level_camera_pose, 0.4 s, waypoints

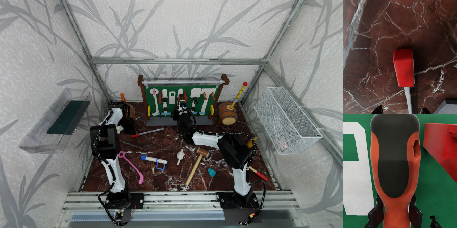R 69 657 606, -2 0 100, 100 0 2, 50. L -246 814 513, 24 97 6, -18 -1 98, 34. Camera 883, 1 77 64, 100 -1 0
R517664401498500600600500502050 L439704378524597506482499598034

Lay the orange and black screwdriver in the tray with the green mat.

R516665403497499600600500503050 L439704378524597505482500598035
